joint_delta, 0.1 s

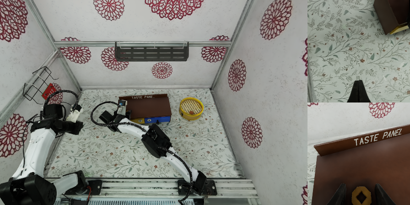R joints 57 146 125 -36 61 54, 432 102 124, 89 -24 -38, -27 -96 -2, 43. L joints 15 66 58 -55 15 26, 272 334 191, 50 -14 -85, -26 -97 0, 0. Camera -139 -87 894, 64 1 -77, 0 -100 -1

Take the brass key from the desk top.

R495503492504482488501
